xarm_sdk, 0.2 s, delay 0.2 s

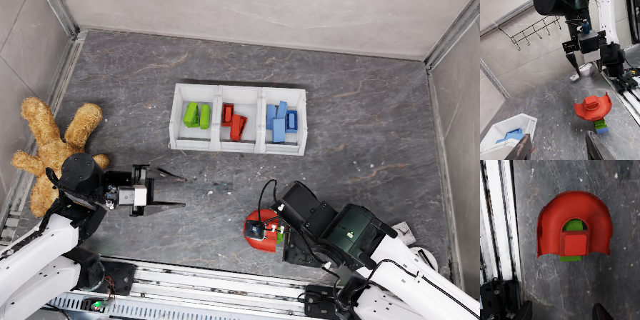R 112 -146 166, 14 19 -97, 99 -4 13, 51. L 168 93 221, 3 -100 0, -91 -3 -42, 48. Camera -28 -41 878, 39 3 -92, 11 -99 2
right.set_servo_cartesian([112.1, -146.0, 166.5, 172.3, -11.0, 89.2])
right.set_gripper_position(465)
left.set_servo_cartesian([168.3, 92.9, 221.1, -90.2, -65.1, -177.9])
left.set_gripper_position(431)

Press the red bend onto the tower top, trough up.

right.set_servo_cartesian([105.2, -157.8, 171.7, 171.4, -12.3, 89.4])
right.set_gripper_position(462)
left.set_servo_cartesian([168.2, 92.7, 220.9, -90.3, -65.3, -177.9])
left.set_gripper_position(435)
